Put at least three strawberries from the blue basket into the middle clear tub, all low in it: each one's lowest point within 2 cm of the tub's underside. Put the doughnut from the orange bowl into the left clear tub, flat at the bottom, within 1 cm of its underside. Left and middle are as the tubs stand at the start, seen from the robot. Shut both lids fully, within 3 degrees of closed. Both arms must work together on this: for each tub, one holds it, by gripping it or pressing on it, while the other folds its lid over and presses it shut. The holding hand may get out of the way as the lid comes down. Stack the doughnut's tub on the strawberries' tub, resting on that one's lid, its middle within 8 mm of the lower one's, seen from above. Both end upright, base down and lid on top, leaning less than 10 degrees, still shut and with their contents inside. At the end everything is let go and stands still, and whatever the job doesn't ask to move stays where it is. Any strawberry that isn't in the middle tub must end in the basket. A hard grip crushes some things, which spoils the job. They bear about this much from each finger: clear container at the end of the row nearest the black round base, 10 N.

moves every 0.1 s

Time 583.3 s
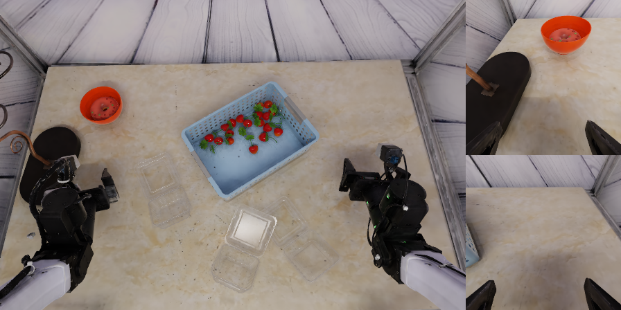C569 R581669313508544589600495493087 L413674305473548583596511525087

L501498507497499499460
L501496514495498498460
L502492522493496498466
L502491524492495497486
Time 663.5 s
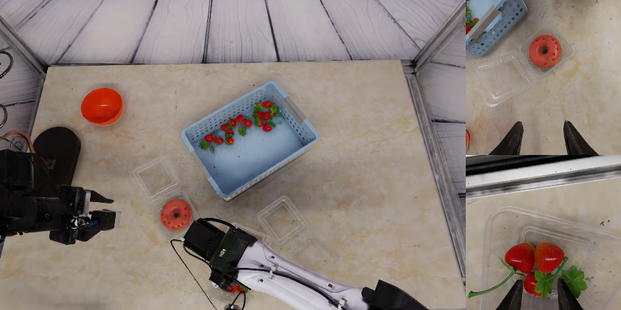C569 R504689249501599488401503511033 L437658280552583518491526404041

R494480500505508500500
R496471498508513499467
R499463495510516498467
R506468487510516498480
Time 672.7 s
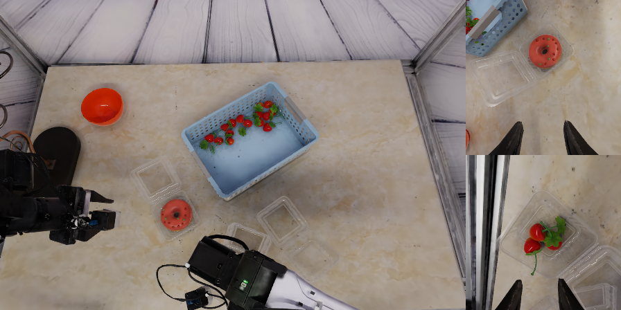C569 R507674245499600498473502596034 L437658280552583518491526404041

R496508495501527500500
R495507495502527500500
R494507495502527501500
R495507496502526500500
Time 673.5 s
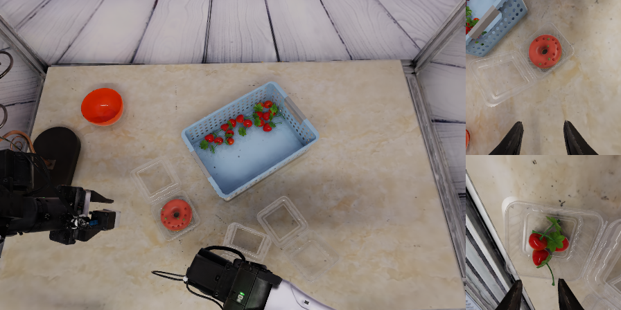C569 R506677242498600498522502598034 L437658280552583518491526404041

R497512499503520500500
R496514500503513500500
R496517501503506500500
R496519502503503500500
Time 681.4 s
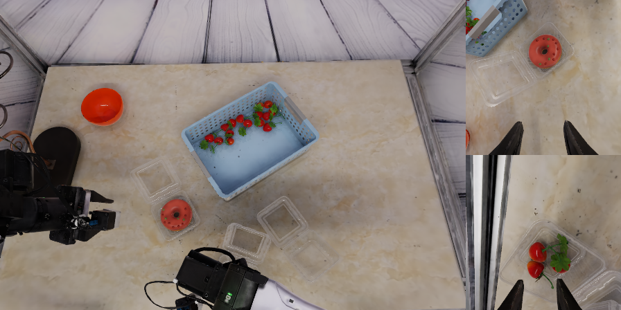C569 R502678242497600499472500596031 L437658280552583518491526404041

R511466503497516506500
R512465507496522508500
R509462509496524511500
R508462510497525512500
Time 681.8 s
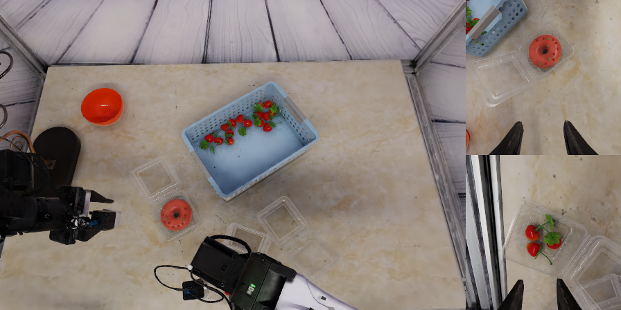C569 R506669245492600498491501600031 L437658280552583518491526404041

R508463510497525512500
R509466513496525512500
R509467515496525512500
R509469518496525512500 L511503491500501500477
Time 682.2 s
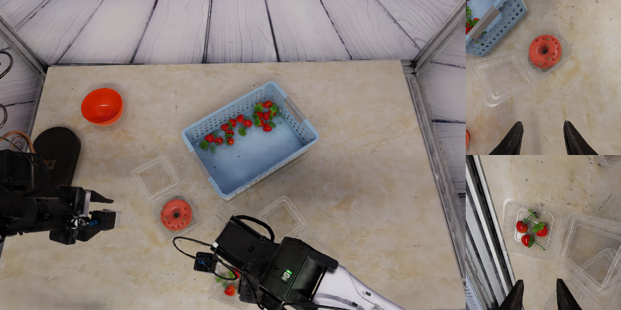C569 R510661251482598498517505598031 L437659279552583518491526404036

R509470518497525513500 L523505481500503500477
R504477512498517510500 L520505482500503500487
R503481510499515510500 L523503482501502500500
R502483510499513509500 L524504482501502500500
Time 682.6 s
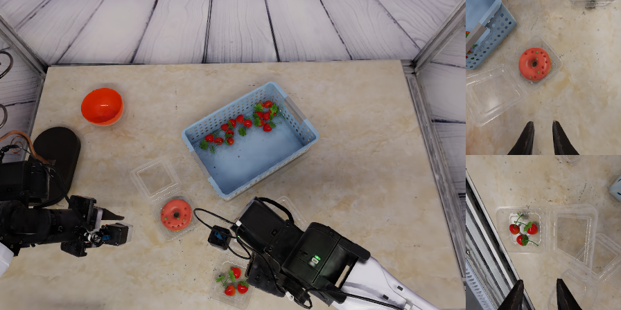C569 R513657255477597499534509594031 L444660274553583515487526404018

R504482514499515510500 L531508475501503500500
R503484512500512509500 L523505483
R502484513500512509500 L521505485501500501500
R501484514500512510500 L523506484501500501500
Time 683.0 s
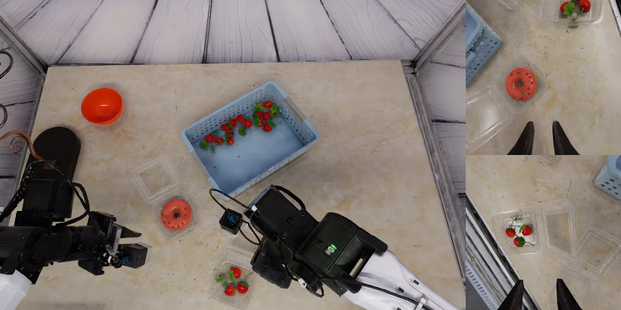C569 R516655259473596500547513587031 L454662265555583511480526405018

R502484518501514511500 L530508477501501501500
R500484515502511510500 L521506484
R499485516503512511500 L521505487501499501500
R499487518502513511500 L523507487501499501500
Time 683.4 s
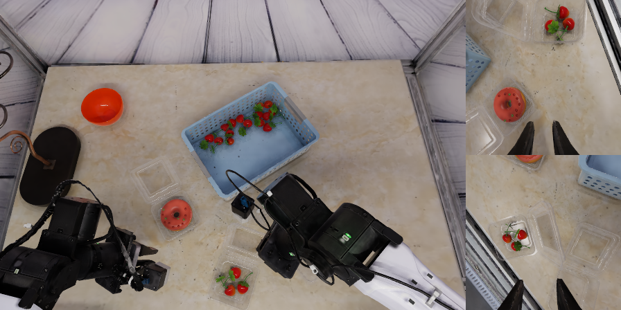C569 R518653263469595502557517580031 L463664257555583508475525406018

R501488522502515511500 L529508482501501501500
R502492524501516511500 L530508480501500501500
R502495524501517512500 L530507483502498500500
R501498522501516511500 L527506486502497500500
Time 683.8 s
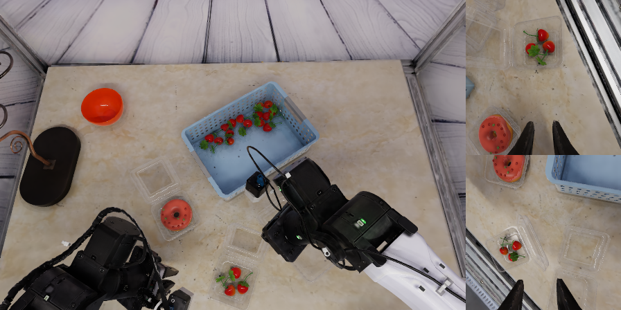C569 R520652270464593507569522569031 L473667247554584502467523408018

R500503520501516511500 L528506487503497500500
R498504521502517511500 L531505488503497499500
R498505520502516511500 L530505489503497499500
R496508520503518512500 L529504490503497498500
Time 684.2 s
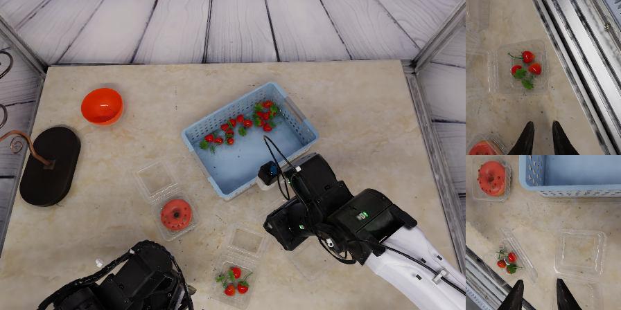C569 R521656274461592510577527558031 L481669239553585499463522410018

R495509520503518512500 L528504493504496498500
R494508517503516511500 L524505495503496498500
R493505517504516512500 L516503502503495498500
R492505515505515512500 L510500508503494498500
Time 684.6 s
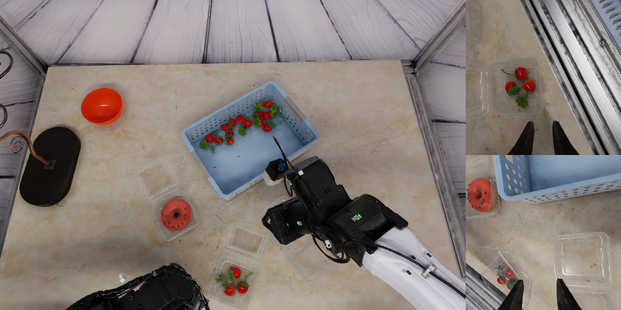C569 R522663278458589515585533542031 L488670235553585499461523411018

R493506513504515511500 L506499510504495498500
R493500512505511509500 L505500509503496498500
R493496512506510509500 L504500508503497498500
R493496511507509508500 L504500507503498499500
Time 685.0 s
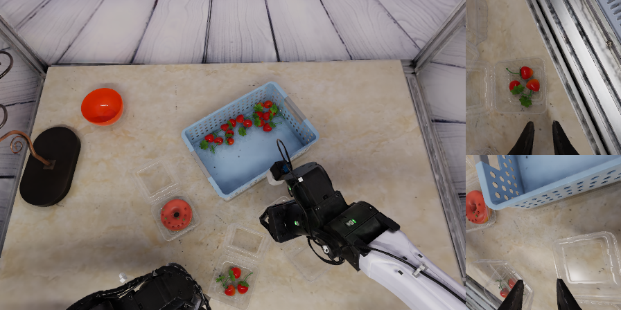C569 R521667279456588518587538531031 L489670236554584501464524410018

R495499508506508507500 L503500505502498499500
R495498508506508507500 L502500504
R495497509506508507500 L502499502
R495497509506508506500
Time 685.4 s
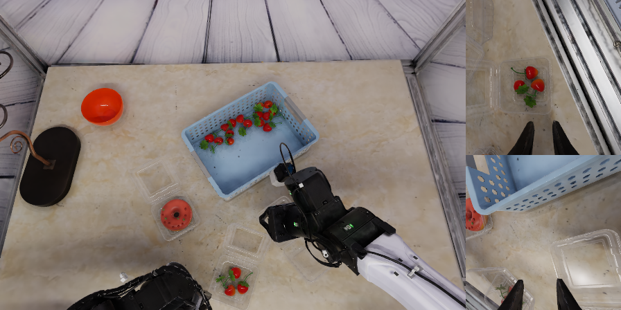C569 R521670279455587521588540524031 L489670237554584503466526410018

R495494508507506505500
R495492508507504505500
R495491506507502504500
R496491505507501504500
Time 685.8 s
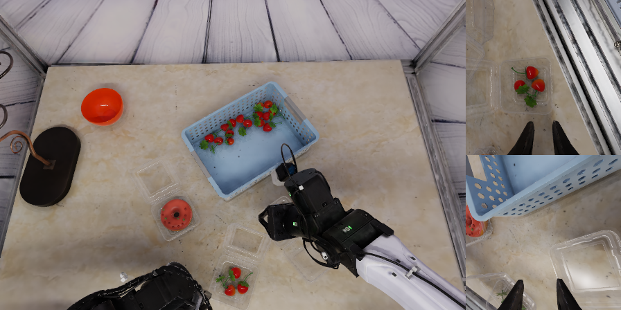C569 R521671280455586523589541520031 L489670237554584504466526410018

R496491505507500503500
R496491504506500503500
R496491504505500503500
R497494504504500502500
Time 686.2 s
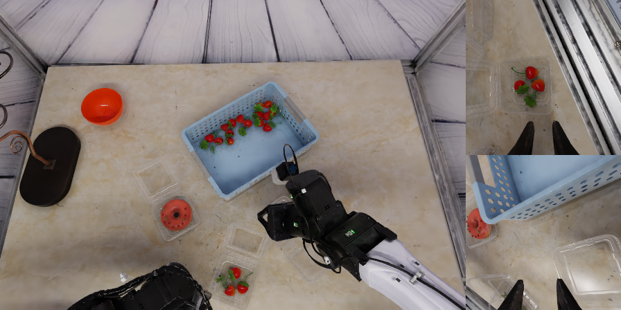C569 R520669281452584527588543522031 L489670237554584503466526410018

R499498502
hold
hold
hold
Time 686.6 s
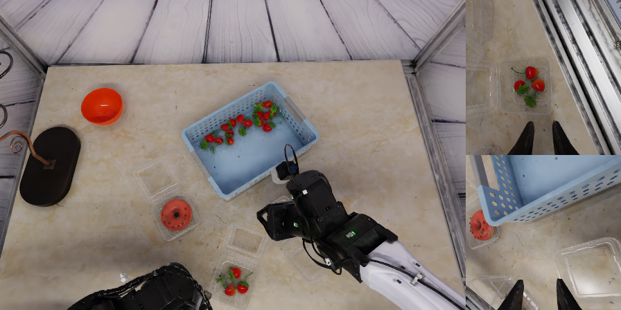C569 R520668281452583528587543523031 L489670237554584503466526410018

hold
R500500499500500500469 L502510497
R500500499500500500469 L504519494500499500500
R500500499500500500488 L506527493500497500500
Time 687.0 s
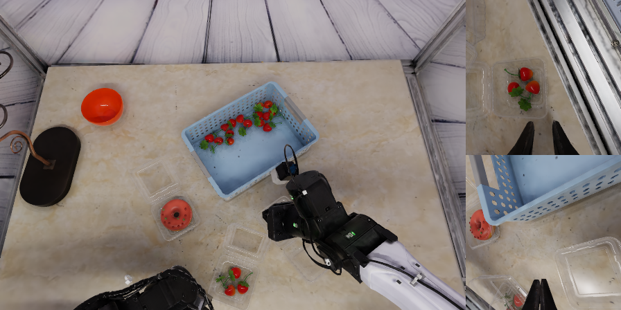C569 R520668281452583528587543523000 L489674235553585501464524410018

L507526496501496499500
L509517502503495497500
L512510506503495496500
L513507507503496496500
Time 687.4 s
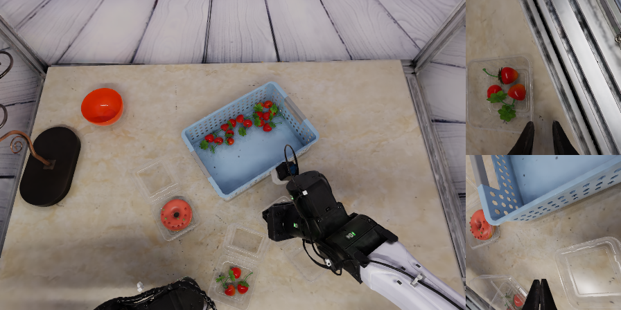C569 R520668281452583528587543523000 L490681233551586502465523409018

L510505507503497497500
L508505505502498497500
L508505505502498497500
L508506504502498498500
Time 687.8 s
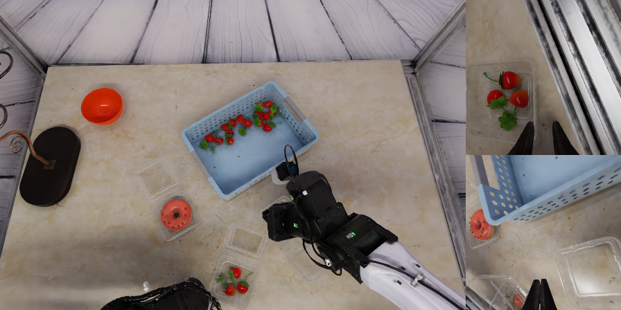C569 R520668281452583528587543523000 L493683234553585504467524409018

L507506504
L505508504
L504510503
L501510502
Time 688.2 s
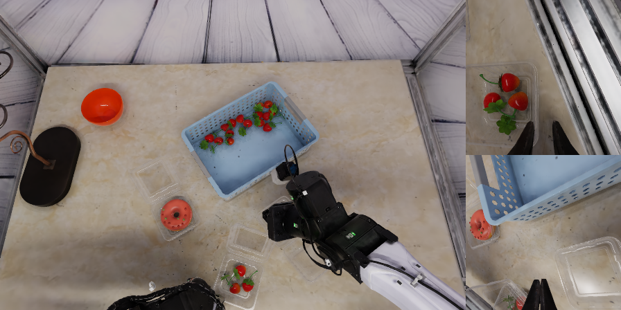C569 R520668281452583528587543523000 L496684234555583505468527409018

L497510501
L495508501
L496505502
L497504502
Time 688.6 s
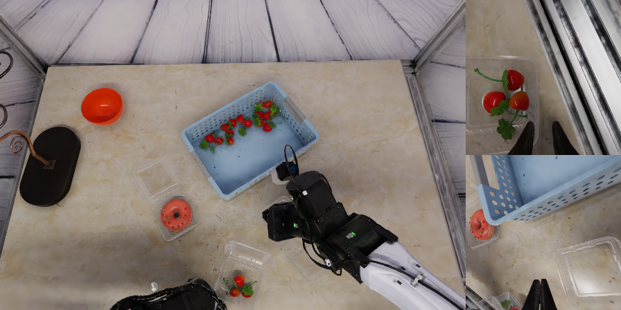C569 R520668281452583528587543523000 L496685234554584505468526409018

L497503502
L498503502
L499502502
hold
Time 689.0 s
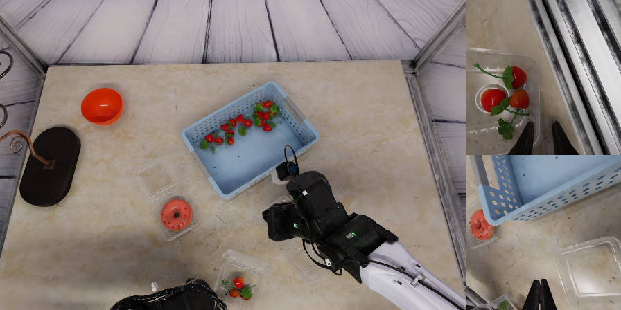C569 R520668281452583528587543523000 L495686234553585506468526409018

hold
hold
hold
hold
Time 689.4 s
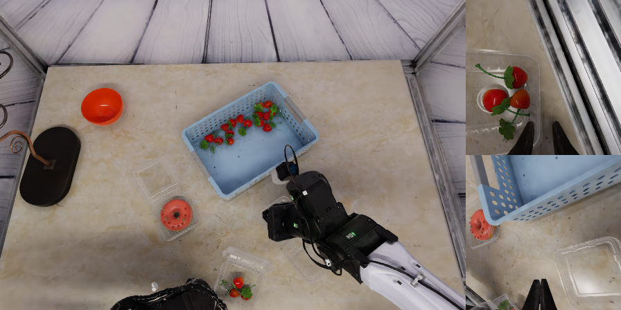C569 R520668281452583528587543523000 L495686235553584506469526409018

hold
hold
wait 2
R502501505500498500500 L500498501
R504503510500497500500 L501497502
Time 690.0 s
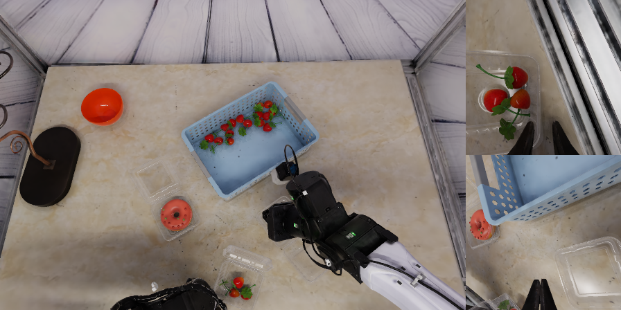C569 R520668281452583528587543523000 L495686235553584506469526409018

R506503514500496499500 L501497502
R506504515499496499500 L502496503
R504503514499495500500 L502495503
R501501509499496500500 L503494504
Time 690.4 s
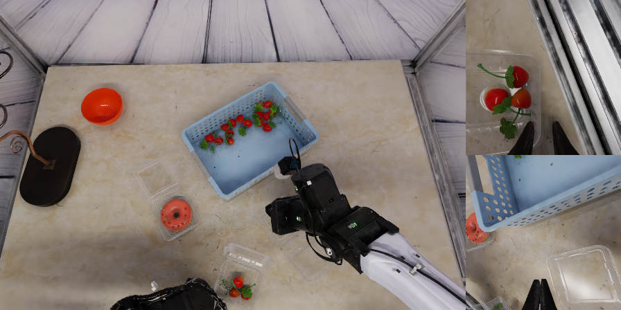C569 R522669284452583528587542525000 L495686235553584506469526409018

R500501505499497500500 L504494504
R499501503499497500500 L505493505
R499501503 L506493504
R499501503 L506493504
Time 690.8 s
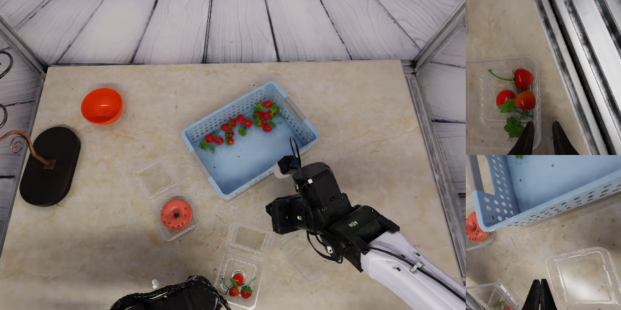C569 R522669285451583527587542527000 L496685236554584507470527408018

R499501503 L505494503
R500501503 L505495503
R501501502 L506494504
L506494503
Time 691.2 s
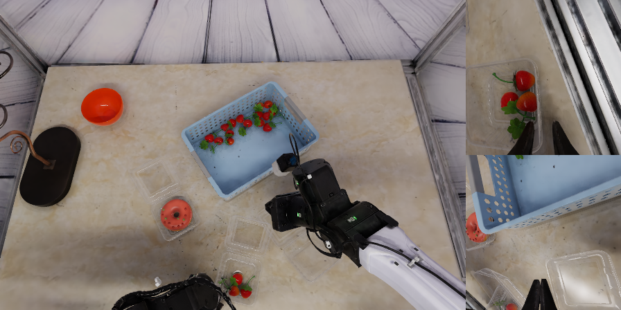C569 R521669285451583526586543528000 L497685237553585507470526408018

L505494502
L504494501
L504494501
L504494501
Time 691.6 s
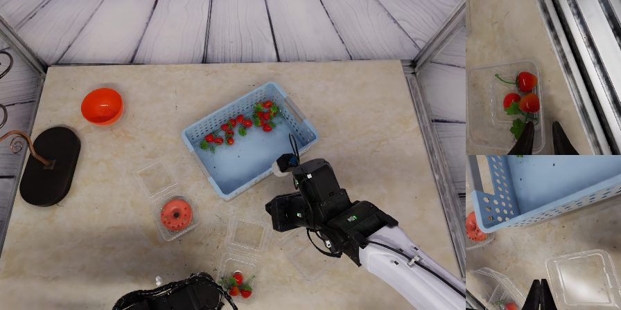C569 R521669285451583525586543528000 L497684237553584507470526408018

L503495501
hold
hold
hold
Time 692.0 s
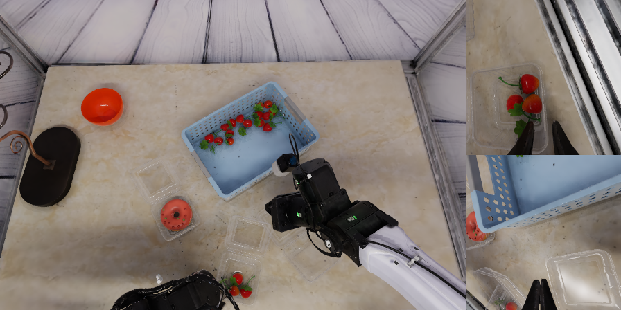C569 R521669285451583525586543528000 L498684237553584506469526409018

hold
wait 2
L501502499500497500500
L502504497500493500500
L503506497500493500500
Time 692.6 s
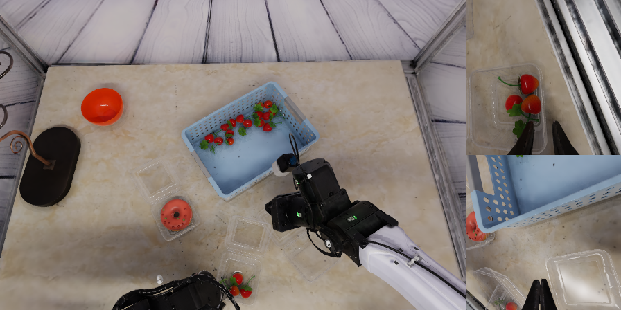C569 R521669285451583525586543528000 L498684237553584506470525408018

L503507498501492499500
L501508501501493500500
L500509502501495500500
L499508502501496500489
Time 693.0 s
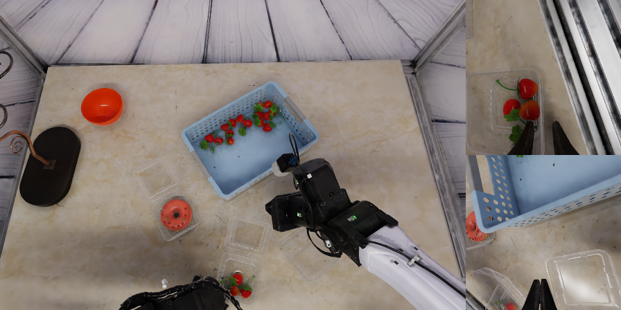C569 R521669285451583525586543528000 L499685236553584507473525407015

L499506501502497500489
L498505501502497500495
L497505500
L497505500
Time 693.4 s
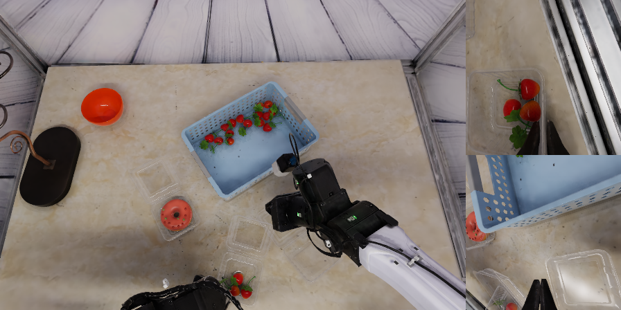C569 R521669285451583525586543528000 L500685237554584508474525407006

L497505500
L497505500
L496505499
L495504499
